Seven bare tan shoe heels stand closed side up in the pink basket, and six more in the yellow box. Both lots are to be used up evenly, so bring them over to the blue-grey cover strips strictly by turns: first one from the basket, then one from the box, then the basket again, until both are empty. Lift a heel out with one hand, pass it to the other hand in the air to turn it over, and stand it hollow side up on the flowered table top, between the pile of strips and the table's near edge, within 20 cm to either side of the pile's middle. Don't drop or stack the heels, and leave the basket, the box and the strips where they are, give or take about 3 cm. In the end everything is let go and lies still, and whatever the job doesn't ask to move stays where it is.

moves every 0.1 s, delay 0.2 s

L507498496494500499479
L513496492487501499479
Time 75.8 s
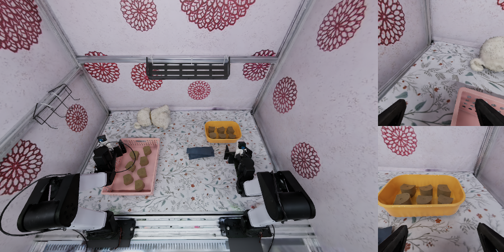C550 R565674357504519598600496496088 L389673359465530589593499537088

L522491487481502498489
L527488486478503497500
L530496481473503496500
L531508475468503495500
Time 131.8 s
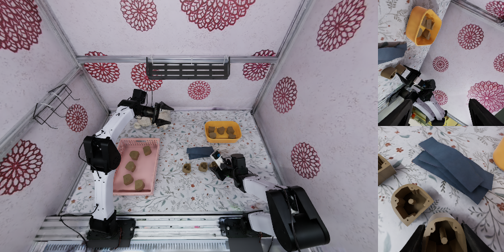C550 R534694335447565554571499571044 L476640382595530502526415545071

R501505497499500500515
R502497498501501500510
R503494498501501501500
R504486496503501501500
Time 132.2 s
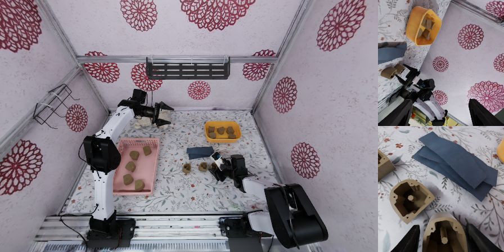C550 R534696335447566553571500571058 L476640382595530502526415545071

R505481494504501501500
R507473494507501501500
R508468495507502500500
R509478505498505498506
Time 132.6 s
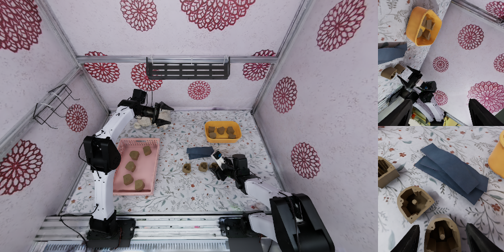C550 R535688335446561558571496571058 L476640382595530503526415545071

R509489516488509495506
R510494531481513494500
R512496536479516494500
R512500535477518494500
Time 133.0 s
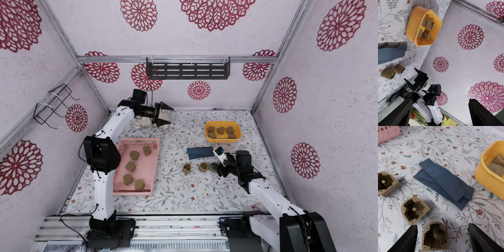C550 R536679340450563559574496567064 L476640382595530503526415545071

R512502532476518494500
R512504532476519494500
R512504531476519494500
R512505531476519493500
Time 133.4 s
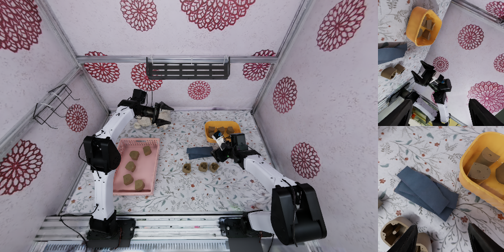C550 R537676355460576552582505557064 L476640382595530503526415545071

R512506530476518493500
R512507529476518493500
R512509527475518493500
R511512526475519494500
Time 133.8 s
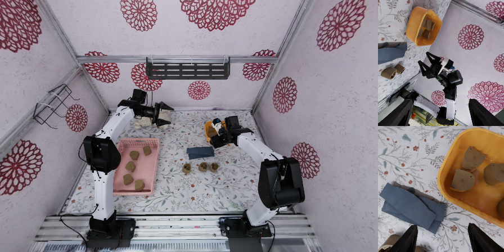C550 R538674370470586541590511542064 L476640382595530503526415545071

R511513524476518494500
R510514510480514494500
R510517505483512494500
R510518502485511495500
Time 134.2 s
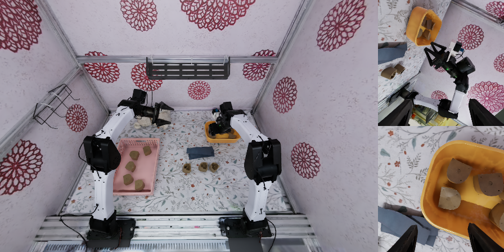C550 R539675384478593530595514527064 L476640382595530503526415545071

R508517509488510495500
R508517508489509496500
R507516505490508496500
R507512499492506496500
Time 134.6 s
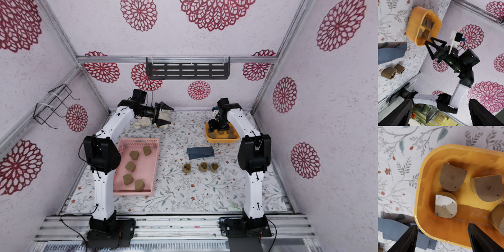C550 R539678388481595523597515519064 L476640382595530503526415545071

R507513496494505496500
R507515495495504496500
R506517497496504496500
R506520498496504496500
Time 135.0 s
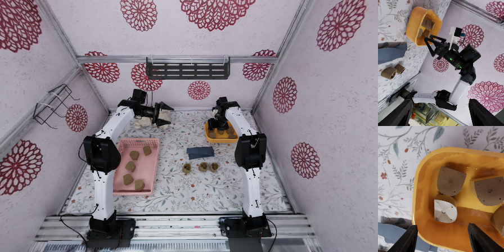C550 R539679389482596520598515516064 L476640382595530503526415545071

R506522499497504496500
R506521500497503496500
R506518500498503496500
R506514501498503497500
